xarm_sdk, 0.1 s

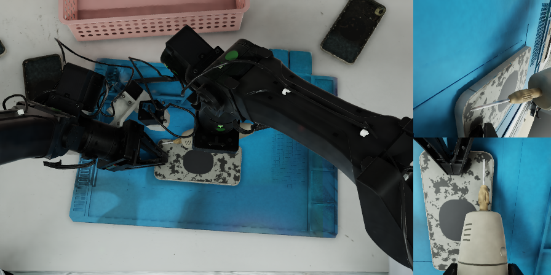R 267 -15 72, 2 12 -99, 100 -7 1, 35. L 243 71 21, -10 -80 -59, -6 -58 81, 0. Camera -5 -6 859, 32 0 -95, 0 -100 0
right.set_servo_cartesian([266.9, -15.0, 71.7, 179.5, -7.0, 86.2])
right.set_gripper_position(344)
left.set_servo_cartesian([243.3, 70.6, 21.2, 125.9, 0.7, -6.4])
left.set_gripper_position(0)

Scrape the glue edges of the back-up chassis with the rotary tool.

right.set_servo_cartesian([261.0, -36.9, 62.9, 181.1, -4.9, 84.1])
right.set_gripper_position(0)
left.set_servo_cartesian([246.3, 74.1, 14.6, 128.1, 0.5, -5.4])
